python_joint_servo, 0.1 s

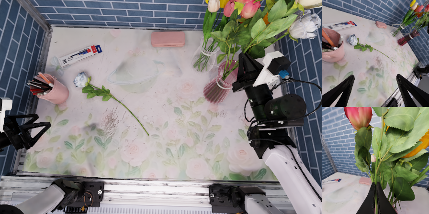R joints 3 76 41 40 -15 4, 422 -241 304, 95 30 7, 30 -95 -5, 4. L joints 52 82 63 -81 56 67, 236 380 196, 59 -59 -54, -35 -80 49, 92. Camera 146 -9 747, 26 0 -96, 3 -100 1
right.servo_j([0.052, 1.318, 0.708, 0.699, -0.253, 0.072])
right.gripper.move(0.004)
left.servo_j([0.906, 1.438, 1.097, -1.417, 0.985, 1.168])
left.gripper.move(0.092)

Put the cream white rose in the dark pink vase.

right.servo_j([0.035, 1.361, 0.633, 0.858, -0.278, 0.082])
right.gripper.move(0.000)
